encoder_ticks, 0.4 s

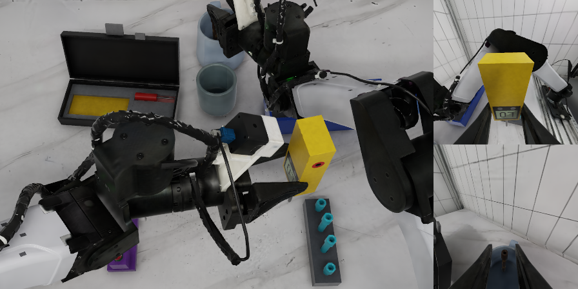R joints 24 140 94 42 -11 -1, 605 -5 132, 82 57 -8, 57 -82 1, 36. L joints -51 84 46 29 27 5, 226 -84 240, 21 -97 -15, -98 -22 0, 44. Camera 10 -4 703, 47 1 -88, 0 -100 -1
2317,3645,3119,2528,1925,2035,36,1471,3004,2569,2375,2351,2102,44

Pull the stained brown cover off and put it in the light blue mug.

2317,3645,3119,2528,1925,2035,36,1471,3005,2568,2372,2350,2100,38
